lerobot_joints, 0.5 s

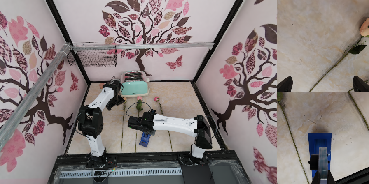R joints 71 105 90 -77 22 95, 166 -11 148, 33 -16 -93, -40 -92 1, 11. L joints -14 107 90 -69 -6 -49, 359 234 129, 11 9 -99, 58 -81 0, 88. Camera -128 70 884, 64 -2 -77, -3 -100 0
{"right_j1.pos": 71.0, "right_j2.pos": 105.3, "right_j3.pos": 89.6, "right_j4.pos": -76.7, "right_j5.pos": 21.7, "right_j6.pos": 94.7, "right_grip.pos": 12, "left_j1.pos": -14.3, "left_j2.pos": 106.7, "left_j3.pos": 90.0, "left_j4.pos": -68.7, "left_j5.pos": -6.0, "left_j6.pos": -49.3, "left_grip.pos": 91}

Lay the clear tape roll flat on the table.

{"right_j1.pos": 65.4, "right_j2.pos": 93.0, "right_j3.pos": 74.3, "right_j4.pos": -64.9, "right_j5.pos": 22.3, "right_j6.pos": 89.7, "right_grip.pos": 0, "left_j1.pos": -14.3, "left_j2.pos": 106.7, "left_j3.pos": 90.0, "left_j4.pos": -68.7, "left_j5.pos": -6.0, "left_j6.pos": -49.3, "left_grip.pos": 92}
